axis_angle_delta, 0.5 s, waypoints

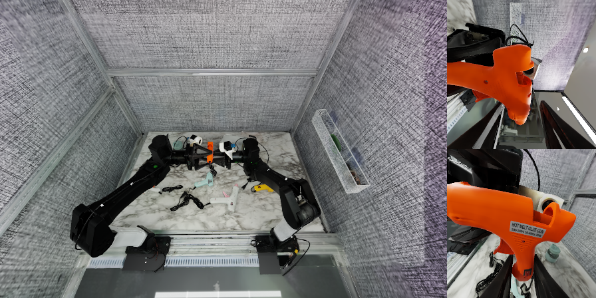R 308 2 294, 0 100 0, 99 0 15, 27. L 253 4 368, -1 -100 0, 1 0 100, 58. Camera -125 -48 887, 63 -1 -78, -1 -100 0

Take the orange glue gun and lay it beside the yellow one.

right position: -0.2 -3.8 -0.2; rotation: -0.36 0.86 -0.35 3.5; gripper: 0.0
left position: 2.8 7.8 -2.7; rotation: 0.23 -0.54 0.81 13.0; gripper: 5.9
